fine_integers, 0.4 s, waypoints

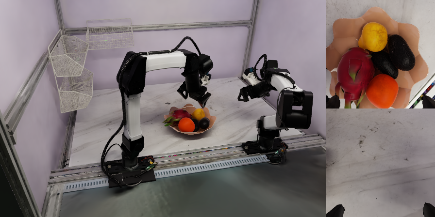R 216 -304 150, 68 18 -71, 26 -97 1, 90. L 169 -15 180, 28 -22 -93, -81 -58 -10, 92. Camera -787 325 742, 84 -17 -51, -20 -98 0
21628,-30368,15027,-27960,-3718,-11518,9036,16891,-1484,17989,26772,-14024,5516,9208

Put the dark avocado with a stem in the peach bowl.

done
